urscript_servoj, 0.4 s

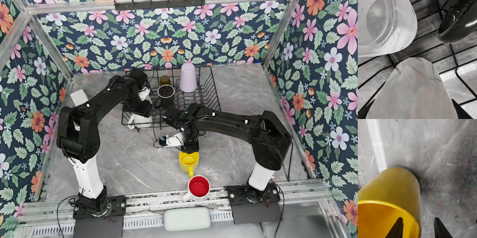R joints 52 98 72 -64 -1 -35, 189 -62 95, 1 1 -100, 100 -3 1, 37. L joints -24 110 90 -59 0 -1, 377 138 107, 17 -7 -98, -40 -92 -1, 78. Camera -162 -8 885, 53 -3 -85, -8 -100 -2
servoj([0.9081, 1.7070, 1.2634, -1.1142, -0.0102, -0.6173]) # right
rq_move(156) # right
servoj([-0.4187, 1.9240, 1.5779, -1.0230, 0.0064, -0.0153]) # left
rq_move(47) # left

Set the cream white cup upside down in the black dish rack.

servoj([0.9076, 1.7379, 1.2300, -1.0615, -0.0089, -0.6176]) # right
rq_move(159) # right
servoj([-0.4078, 1.9032, 1.5153, -0.9565, 0.0142, 0.0024]) # left
rq_move(158) # left
